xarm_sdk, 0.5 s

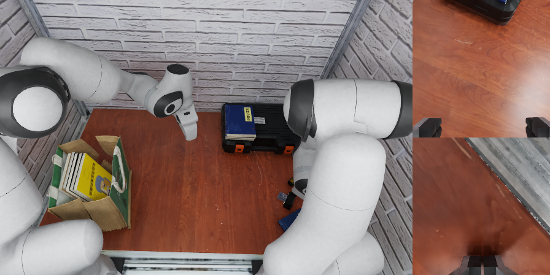R 250 -481 14, 0 0 -100, -66 -76 0, 2. L 503 41 185, 0 0 -100, -90 -43 0, 76. Camera -115 -40 891, 63 -1 -78, 1 -100 3
right.set_servo_cartesian([250.4, -480.9, 13.8, -179.9, -0.1, -40.9])
right.set_gripper_position(26)
left.set_servo_cartesian([502.6, 41.0, 185.0, -179.9, -0.3, -64.7])
left.set_gripper_position(833)

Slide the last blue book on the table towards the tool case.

right.set_servo_cartesian([241.0, -462.2, 13.9, -179.8, 0.1, -40.4])
right.set_gripper_position(48)
left.set_servo_cartesian([502.5, 40.8, 185.1, -179.9, -0.3, -64.7])
left.set_gripper_position(848)
